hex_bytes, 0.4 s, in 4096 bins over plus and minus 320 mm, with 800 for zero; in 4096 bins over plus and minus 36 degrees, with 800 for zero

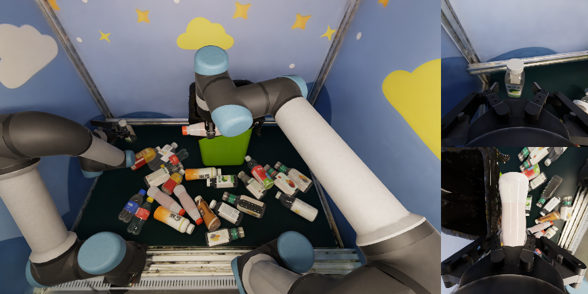R -38 476 476, -7 97 25, 11 26 -96, 49. L -546 764 737, 15 58 80, 98 0 -18, 80. Camera 880, 0 77 64, 100 -1 0

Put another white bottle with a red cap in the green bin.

91D5448665A0708614E3B800800800800800800101
